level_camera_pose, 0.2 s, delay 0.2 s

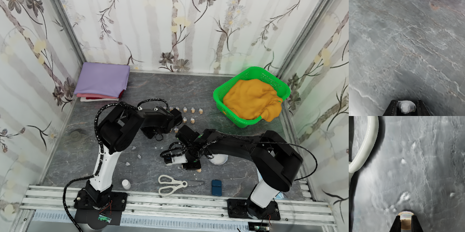R 63 857 318, -25 97 -4, -16 0 99, 13. L -136 861 515, -60 70 40, 56 0 83, 19. Camera 877, 1 83 56, 100 -2 0
R516714329475597496484500599013 L466715379440570540556500583019

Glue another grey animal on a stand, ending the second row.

R525701333475597502507499600007 L467704379457585531556498583014
